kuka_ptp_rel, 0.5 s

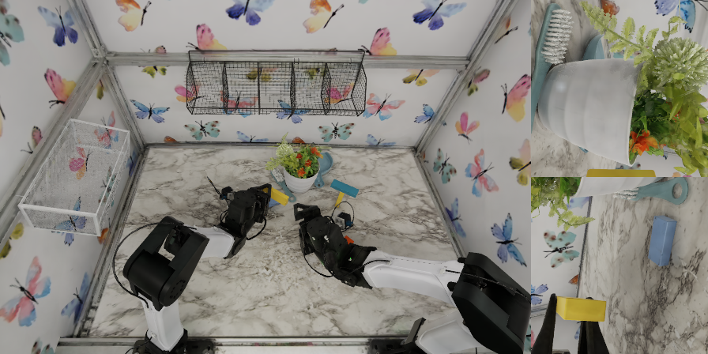R joints 50 89 43 15 27 100, 321 -32 151, 84 31 -45, -40 -22 -89, 83. L joints -30 105 45 43 -4 -93, 426 66 139, 86 -42 -29, 27 -11 96, 29. Camera -101 85 885, 62 -2 -79, -1 -100 2

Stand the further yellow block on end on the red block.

R: PTP_REL {A1 -1.68, A2 5.40, A3 -1.27, A4 8.39, A5 -1.23, A6 0.49}
R: GRIP(84.2)
L: PTP_REL {A1 -0.72, A2 1.28, A3 0.35, A4 0.14, A5 -0.42, A6 -0.46}
L: GRIP(0.0)
